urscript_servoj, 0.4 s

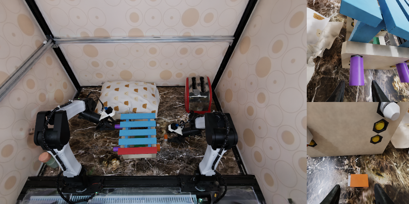R joints -1 104 43 -28 -60 -89, 261 -163 41, 2 87 -50, 100 -3 0, 55. L joints 1 106 70 -66 54 91, 293 175 121, -10 -81 -58, -98 -1 19, 41. Camera -151 -56 866, 64 -1 -76, -1 -100 0
servoj([-0.0145, 1.8230, 0.7506, -0.4806, -1.0413, -1.5507]) # right
rq_move(108) # right
servoj([0.0241, 1.8487, 1.2220, -1.1543, 0.9362, 1.5900]) # left
rq_move(146) # left

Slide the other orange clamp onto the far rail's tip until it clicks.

servoj([0.0310, 1.8899, 0.7387, -0.3429, -1.0367, -1.4782]) # right
rq_move(106) # right
servoj([-0.0232, 1.8310, 1.1648, -1.0303, 0.9611, 1.4887]) # left
rq_move(149) # left
